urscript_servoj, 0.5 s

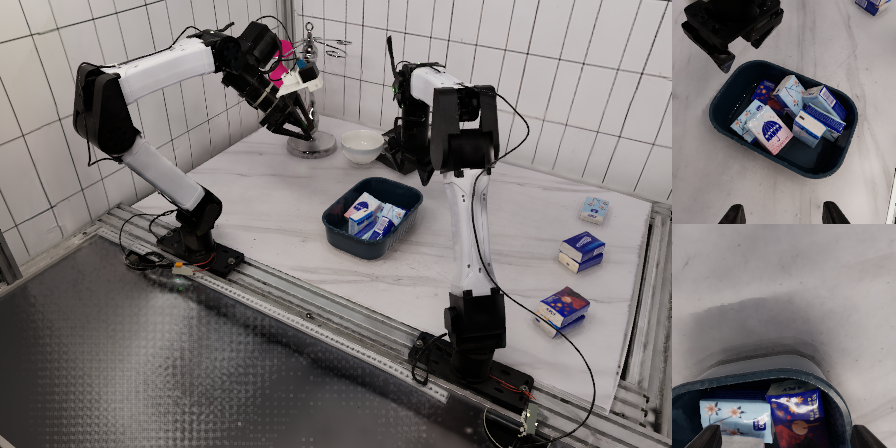R joints 39 126 117 -72 5 54, 371 -22 116, 19 3 -98, -25 -96 -7, 67. L joints -13 57 61 -59 36 40, 208 156 246, 32 -69 -65, -91 -42 0, 42. Camera -589 -391 718, 69 41 -59, 52 -86 1
servoj([0.6735, 2.1952, 2.0344, -1.2484, 0.0909, 0.9397]) # right
rq_move(64) # right
servoj([-0.2240, 0.9896, 1.0614, -1.0326, 0.6359, 0.7040]) # left
rq_move(136) # left

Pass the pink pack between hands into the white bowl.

servoj([0.7885, 2.3435, 2.2609, -1.4612, 0.0045, 1.0972]) # right
rq_move(61) # right
rq_move(134) # left
